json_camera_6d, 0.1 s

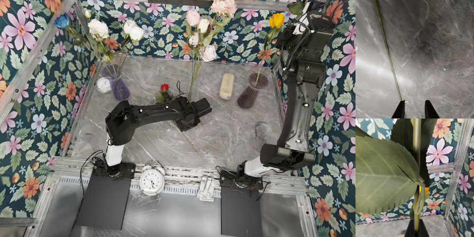R 395 -315 662, 16 -78 60, 98 19 -1, 4. L 52 32 947, 8 25 97, 89 -45 5, 24. Camera 946, 1 -46 -89
{"right": {"position": [0.395, -0.315, 0.662], "rotation": [0.109, -0.589, -0.801, 0.981, 0.192, -0.008], "gripper": 0.004}, "left": {"position": [0.052, 0.032, 0.947], "rotation": [-0.450, -0.856, 0.256, 0.890, -0.454, 0.046], "gripper": 0.024}}

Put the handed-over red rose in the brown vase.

{"right": {"position": [0.395, -0.314, 0.661], "rotation": [0.113, -0.587, -0.802, 0.980, 0.198, -0.006], "gripper": 0.000}, "left": {"position": [0.034, 0.060, 0.965], "rotation": [-0.545, -0.770, 0.331, 0.837, -0.480, 0.262], "gripper": 0.024}}
